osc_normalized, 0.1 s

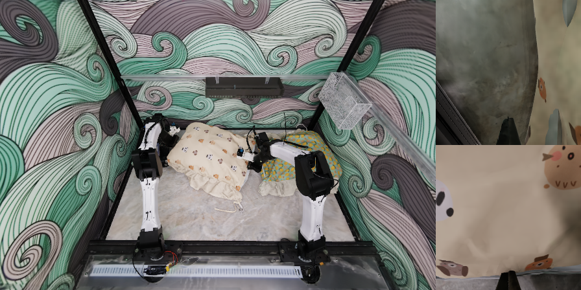R 399 -112 42, 12 40 -91, 94 -33 -2, 0. L 534 303 59, 16 -36 -92, -30 -91 30, 0. Camera -153 45 866, 66 1 -75, 1 -100 -1

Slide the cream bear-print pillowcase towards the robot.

[0.005, 0.036, -0.002, -0.003, 0.003, 0.002, 1.00, -0.028, -0.045, 0.004, 0.011, 0.016, -0.009, 1.00]
